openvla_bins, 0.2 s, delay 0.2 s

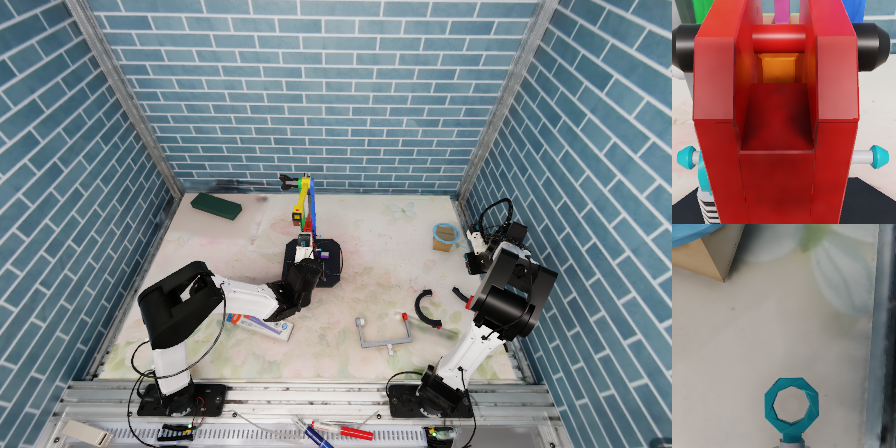R 434 126 956, -1 19 98, 99 -13 3, 12. L -81 79 895, 5 -57 82, 100 5 -2, 22. Camera 861, 1 -65 -76

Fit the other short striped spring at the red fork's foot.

128 127 127 128 130 127 0 129 128 128 128 122 123 31
